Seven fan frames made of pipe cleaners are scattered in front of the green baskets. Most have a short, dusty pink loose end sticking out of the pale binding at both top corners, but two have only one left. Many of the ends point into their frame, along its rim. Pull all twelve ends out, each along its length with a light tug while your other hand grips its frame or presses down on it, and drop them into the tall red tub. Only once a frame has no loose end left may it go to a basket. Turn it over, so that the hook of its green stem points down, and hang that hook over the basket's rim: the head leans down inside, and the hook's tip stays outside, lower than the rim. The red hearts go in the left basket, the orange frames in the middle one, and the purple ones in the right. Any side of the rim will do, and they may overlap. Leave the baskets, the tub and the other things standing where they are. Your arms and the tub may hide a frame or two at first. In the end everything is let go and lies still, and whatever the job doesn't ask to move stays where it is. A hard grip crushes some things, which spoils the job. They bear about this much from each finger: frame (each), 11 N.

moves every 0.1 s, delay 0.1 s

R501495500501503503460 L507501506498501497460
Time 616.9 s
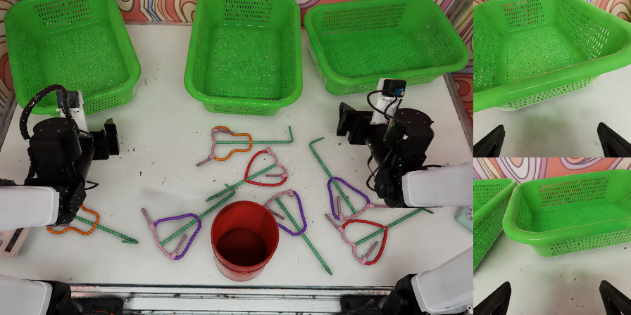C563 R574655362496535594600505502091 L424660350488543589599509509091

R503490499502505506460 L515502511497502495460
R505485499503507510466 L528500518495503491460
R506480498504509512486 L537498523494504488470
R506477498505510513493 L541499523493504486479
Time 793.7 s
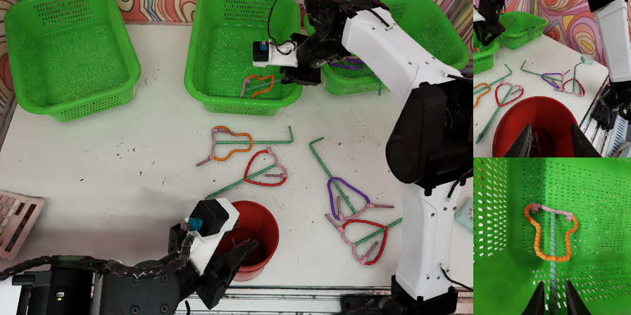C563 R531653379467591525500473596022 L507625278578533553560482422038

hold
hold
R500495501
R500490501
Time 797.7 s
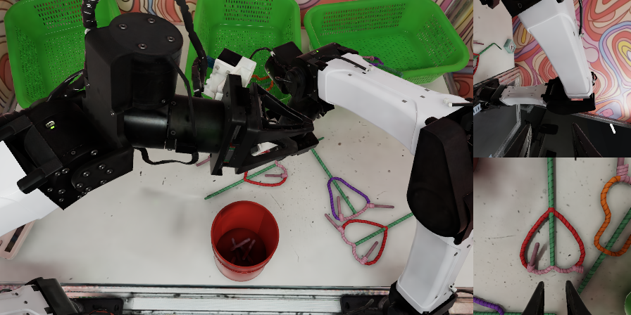C563 R526662332483598491453500588022 L521582298598521506520403510038

R499504495 L502492500497502499500
R499503495 L502492501
R500503494 L502492501
R500502494 L502493502
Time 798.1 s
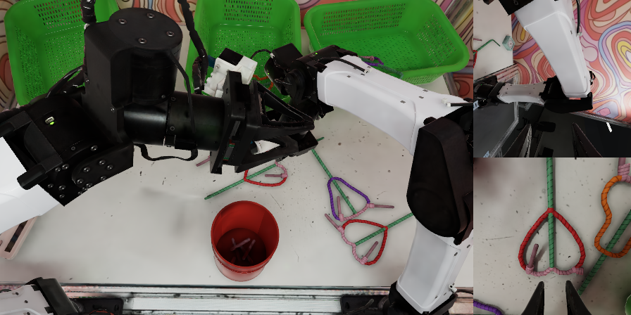C563 R525663333483598491453500588022 L521581298598520504520403512038

R500502494 L502495502
R500502495 L501497501
R500501497
hold
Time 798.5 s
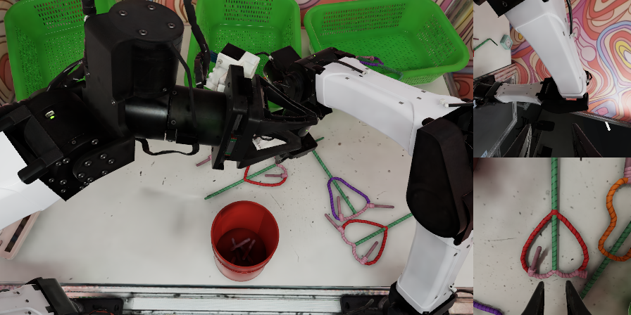C563 R525663331483598490452501588022 L521580298598520503519403513038

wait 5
R499506500
R497513500
R496517501499501500500
R496519502
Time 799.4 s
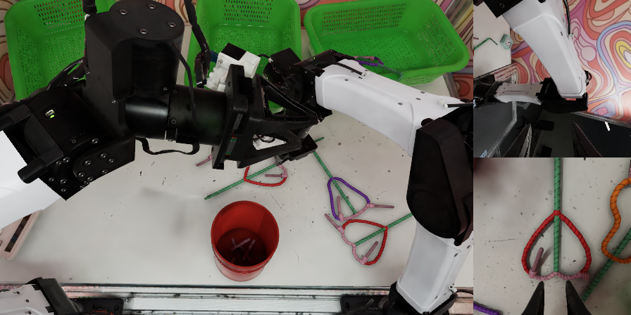C563 R525664331483598490451501587022 L521579298598520503519403513038

R496517503
R497519501
R498521500
R498521499498502498500
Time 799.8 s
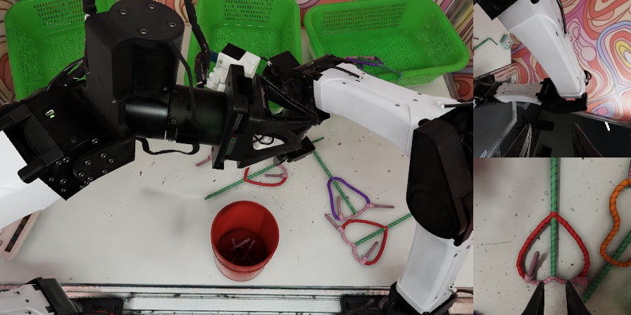C563 R525666331482598492451498587022 L521579298598520503519403513038

R499522499497502498500
R498522500497502498500
R499520501497502498500
R500520500497502498500
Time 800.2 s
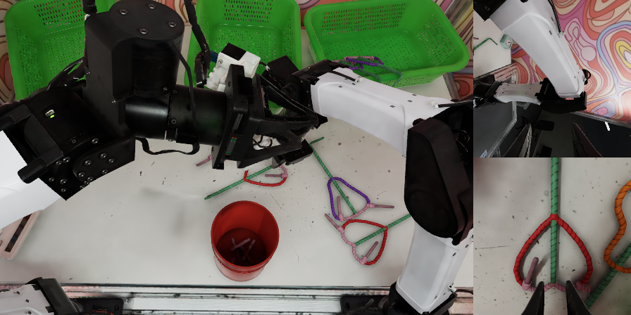C563 R524669331482598492451498587022 L521579298598520503519403513038

R500519499497502498500
R500518499497502498500
R500517499497502498500
R500515499497502498500
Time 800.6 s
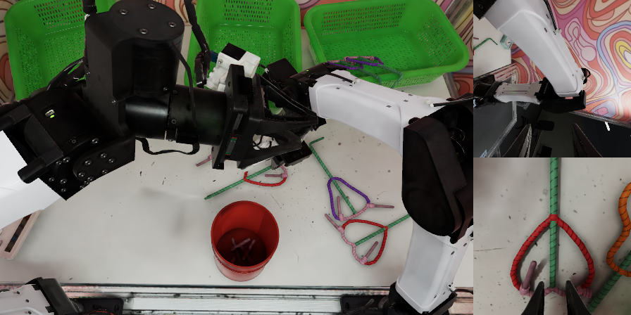C563 R524670331482598492451498587022 L521579298598520503519403513038

R501514499497502498500
R501514499497502498500
R501514498497502498500
R501512498497502498500
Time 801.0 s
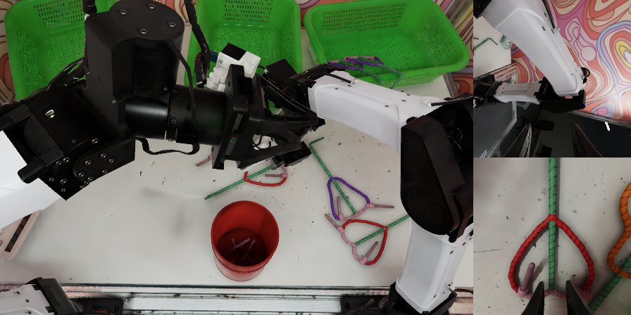C563 R524671332482598492451499587022 L521579298598520503519403513038

R501507499
R500502501
hold
hold
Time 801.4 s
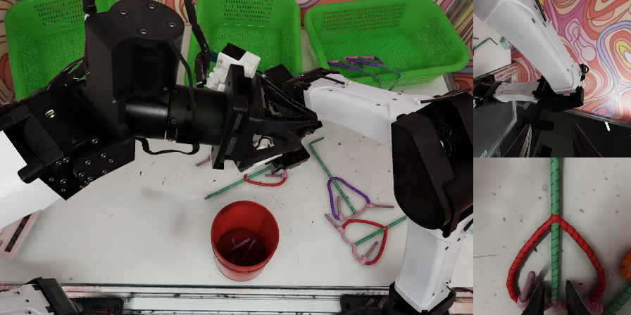C563 R524674331484598489452502588022 L521579298598520503519403513038

hold
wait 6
R499499501500500500485
R500500500500500500485
R500500500500500500494
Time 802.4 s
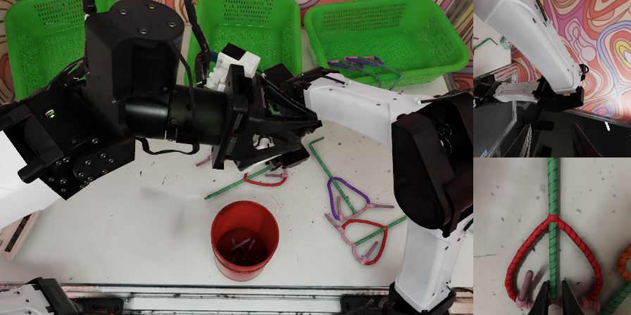C563 R524674331484598490452501588010 L521579298598520503519403513038

hold
hold
hold
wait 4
R501500499500500500512
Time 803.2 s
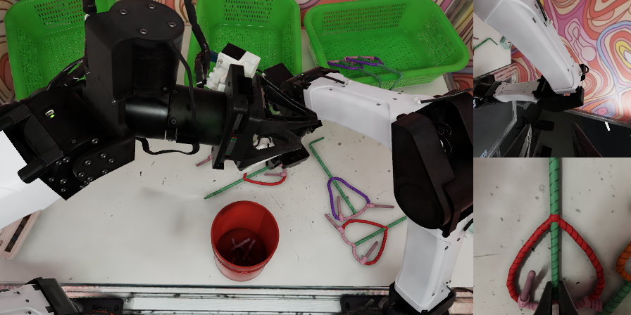C563 R524674331484598490452501588007 L521579298598520503519403513038

R500500499500500500512
R500500499500500500507
hold
hold
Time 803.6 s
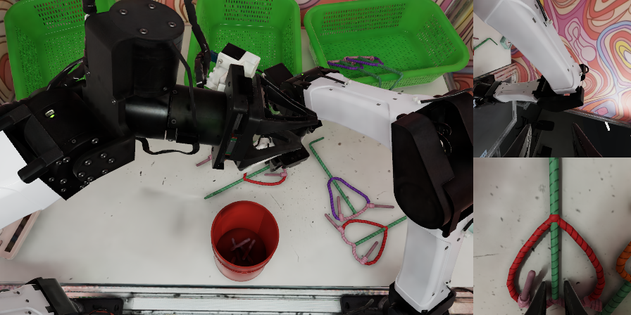C563 R524674331484598490452501588018 L521579298598520503519403513038

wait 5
R500500499500500500489
R500500500500500500489
hold
hold
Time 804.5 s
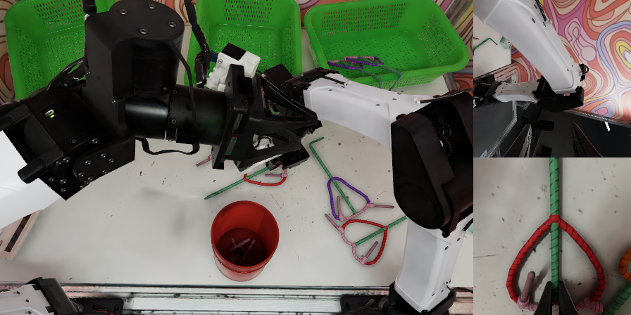C563 R524674331484598489452502588007 L521579298598520503519403513038

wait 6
R500496500
R500492500
R500485500
R500478500
R499471502
R498467503
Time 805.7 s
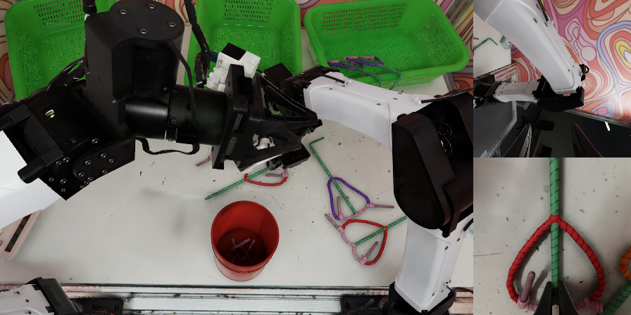C563 R524673331485598488452503588007 L521579298598520503519403513038

R499457503502501503500
R501448502503503504500
R502449501503503504500
R505449502505507509500 L499503504498499500500
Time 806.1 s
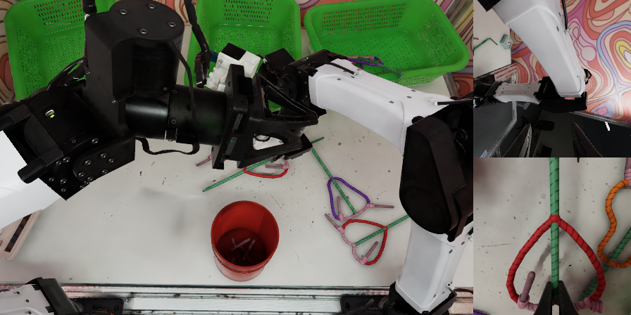C563 R523663332483598491453500588007 L521579298598520503519403513038

R508452502506511514500 L498505508497498501500
R511462502508514518500 L494506516497496501500
R510471504509515521500 L491507521496494502500
R505478507511514523500 L487504526497491501500
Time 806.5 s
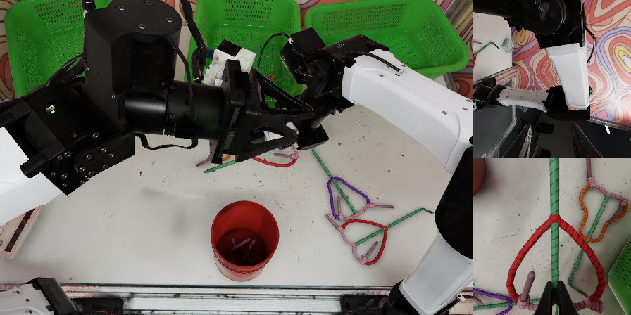C563 R527651332473596500463490592007 L520580302598520506519403515038

R502480512513513524500 L484501527498490501500
R502477515516513525500 L480499529498488501500
R502472517518512526500 L478498530498487501500
R503468517520511526500 L479501527497488502500
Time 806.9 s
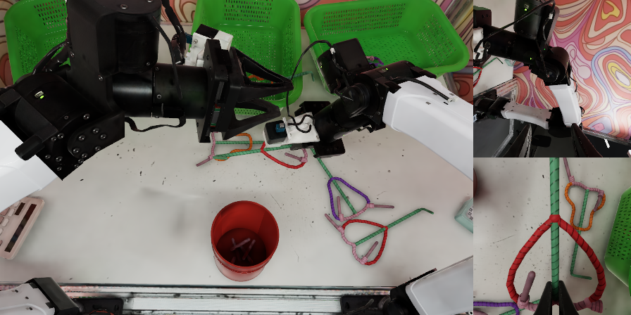C563 R532649331458590513480476595007 L515580312596521517518403517038

R503466516521510526500 L480503523496490502500
R504465514522508526500 L481506518495493502500
R504463512523507525500 L482509515493495502500
R504459510524506525500 L485513510490499503500
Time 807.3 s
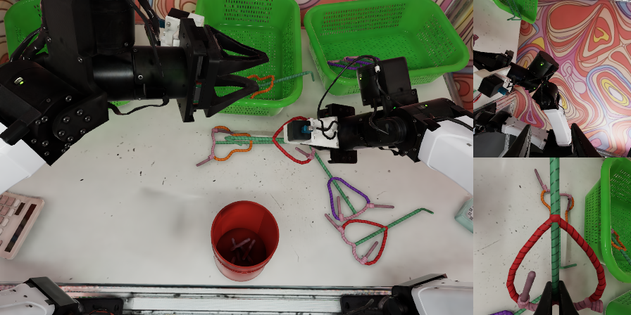C563 R537645332444576533499459591007 L508580321593522528517403519038

R503456508525505525500 L488515505487503502500
R503453505526503524500 L492519498483508501500
R502451502527501523500 L495523491481511501500
R502449497528500522500 L503526484478515501500
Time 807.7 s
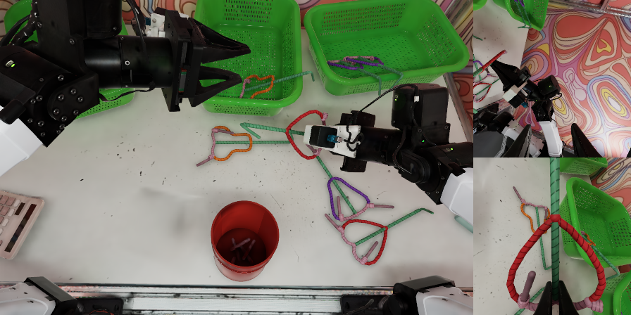C563 R540639332435556551515444582007 L504584326592526528519406528038

R503447492529499521500 L509527478476518500500
R504450488528497519500 L517528473477519500500
R505454486526497516500 L519527471478518500500
R504461487523496513500 L520522471481516499500
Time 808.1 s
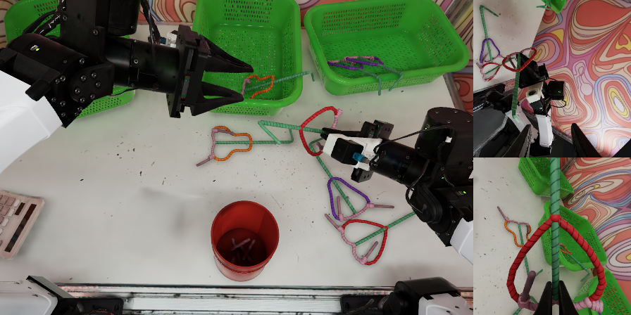C563 R542630328429532562528432567007 L506592324594532511524413543038

R501469491517497508500 L520515474486513499500
R499475496512497505500 L519509478489510499500
R498480500509498503500 L516508482491507499500
R499485500507498502500 L514507486492505499500
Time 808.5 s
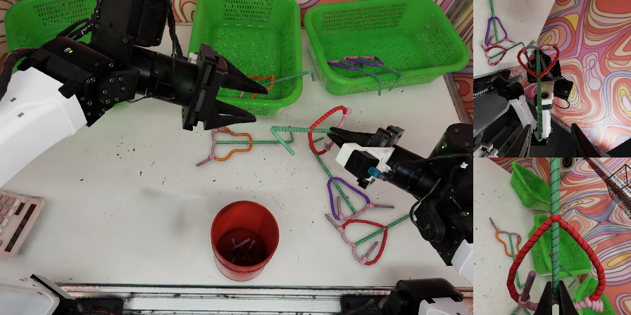C563 R543625326426520564532426560007 L511597320594533498529418549038

R499486500506499502500 L512506488493504499500
R500488501506499502500 L512507489493504499500
R500489501505499502500 L512510489493504500500
R500492500504500501500 L511511490493504500500
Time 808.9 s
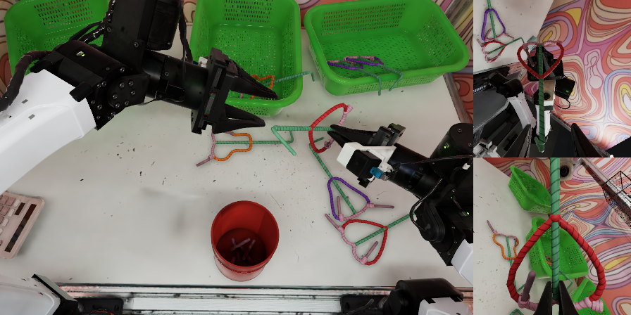C563 R542622326425516564532425557007 L514597318595532495530418550038

R500497500 L510511490493504500500
L507510491493503500500
L505509491494503501500
L503509491494503501500
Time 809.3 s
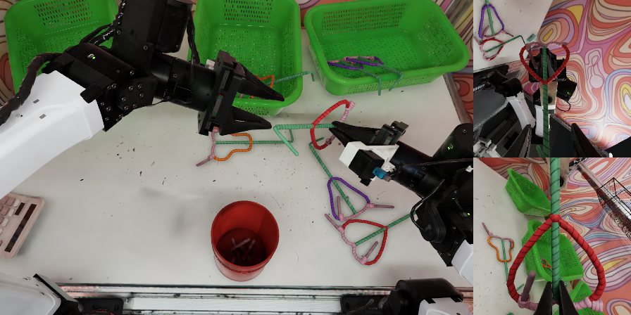C563 R543621326424514564533423555007 L516597318595531494530419550038

L503509491494503501500
L503509490494503501500
L503509490494503501500
L502509491494503501500
L500508494495502501500
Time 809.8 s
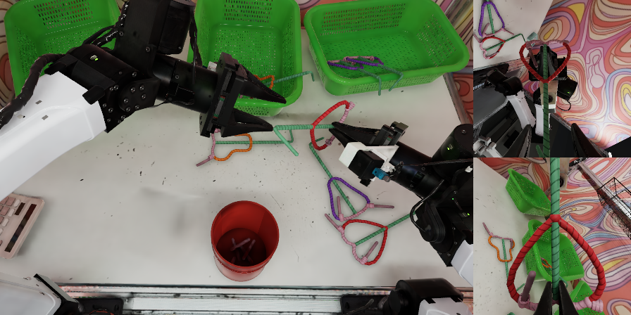C563 R543621326424514564533423555007 L517598317595531492530420551038

L499506496497501501500
L499503497
L499501498
hold
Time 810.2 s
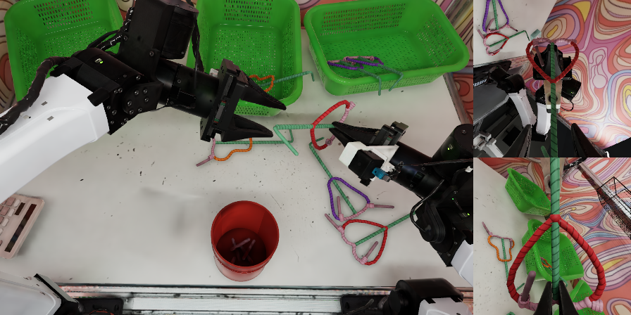C563 R543621326425514564533423555007 L517600316594532490532422554038

hold
hold
L506499499501501499500
L512500499501503498500
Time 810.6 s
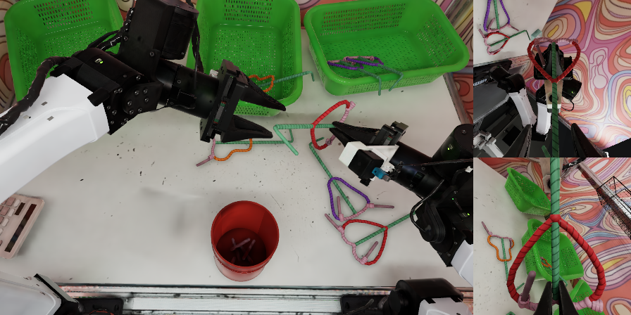C563 R543621326425514565533423555007 L517600316594532490532422554038

L516501500502504497500
L518501502502503497500
L513498504503501497500
L511494504503500497500
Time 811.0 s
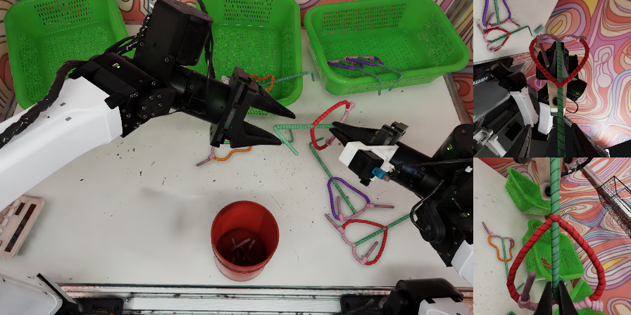C563 R543621326425514565533423555007 L521602314594531486534423554038

L510493505504500497500
L509495505503499497500
L510496506503499498500
L511497506503499498500
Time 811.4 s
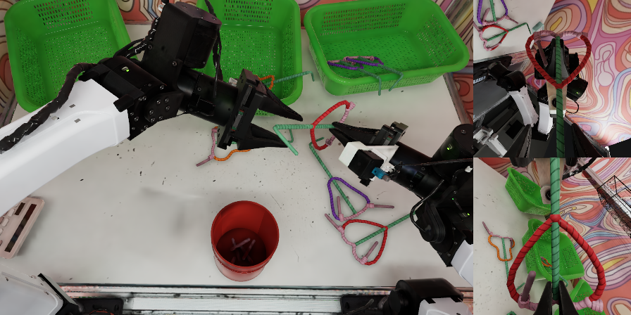C563 R543621326425514565533424555007 L523602313594530484534423554038

L509498506503498499500
L508497507504498499500
L507496508504497499500
L506496509504497499500
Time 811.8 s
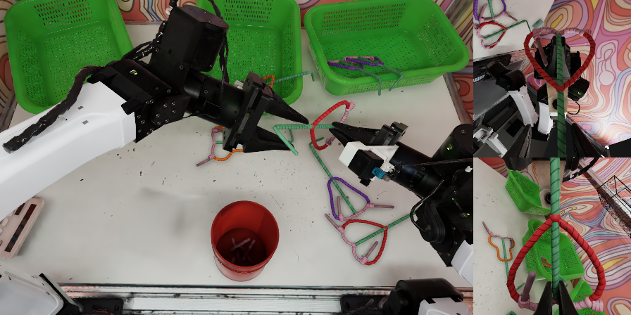C563 R543621326425514565533424555007 L525603312594530483534423554038

L505496509504497499500
L504496509504497499500
L503496509504497499500
L503496509504497499500
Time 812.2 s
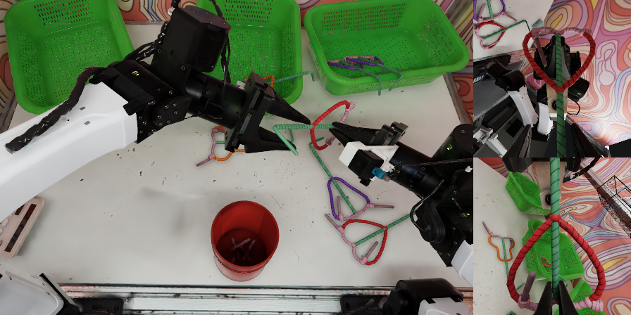C563 R543621326425514565533424555007 L526603312594530483534423554038

L503496509504497499500
L503496508503498499500
L502496506502498499500
L501496504
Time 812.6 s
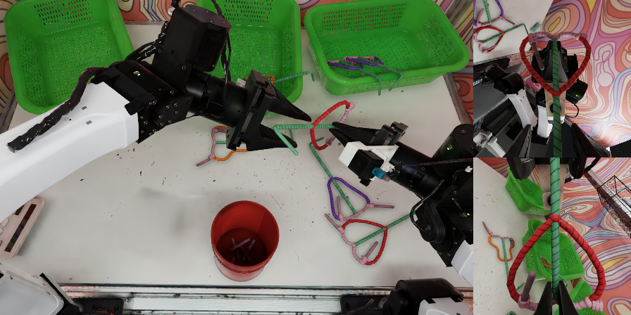C563 R543621326425514565533424555007 L527603314594530485533422553038

L500496502
L500496500
L500497500
L500498499
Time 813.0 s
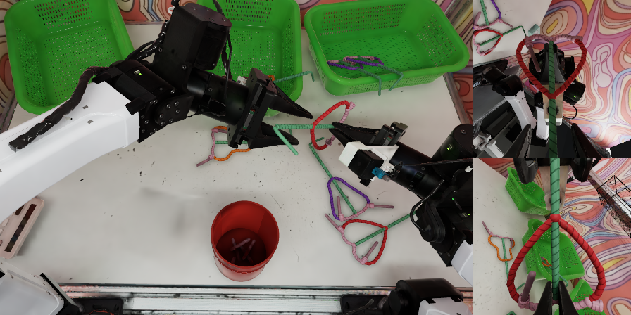C563 R543621326425514565533424555007 L527602315595529487532421552038

L499498499
hold
hold
L499499499500501500469
L499499499500501500469
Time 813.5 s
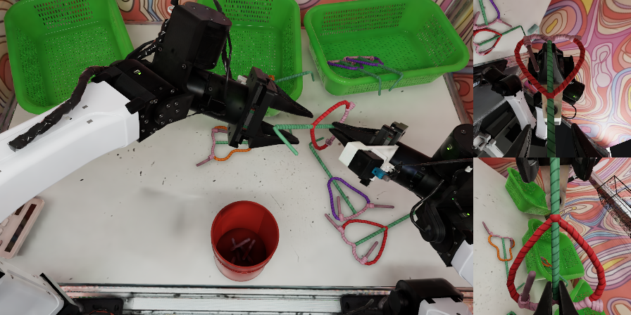C563 R543621326425514565533424555007 L527602315595529487532421552030

L499499499500501500485
hold
hold
hold
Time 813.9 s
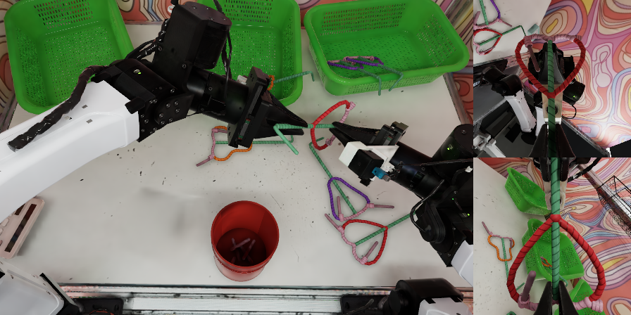C563 R543621326425514565533423555007 L527602315595529487532421552006

hold
hold
hold
hold
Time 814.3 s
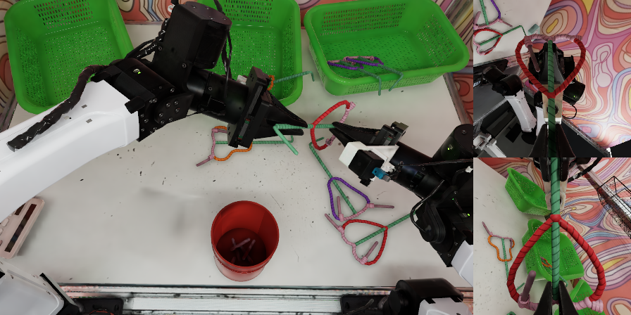C563 R543621326425514565533423555007 L527602314595530487532421552006

R500500500500500500528
R500500500500500500528
R500500500500500500516
hold
